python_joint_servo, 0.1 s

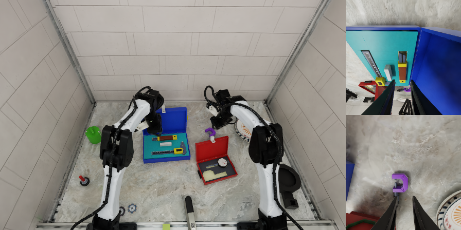R joints 13 133 117 -61 -5 -17, 492 -183 72, 20 13 -97, 50 -87 -2, 29. L joints -17 130 120 -74 11 -113, 432 131 103, 2 -21 -98, 100 8 1, 31. Camera -122 66 886, 65 -1 -76, -1 -100 1
right.servo_j([0.219, 2.317, 2.041, -1.063, -0.082, -0.290])
right.gripper.move(0.029)
left.servo_j([-0.290, 2.274, 2.091, -1.296, 0.190, -1.971])
left.gripper.move(0.031)

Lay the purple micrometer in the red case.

right.servo_j([0.230, 2.363, 2.075, -1.075, -0.048, -0.269])
right.gripper.move(0.028)
left.gripper.move(0.030)
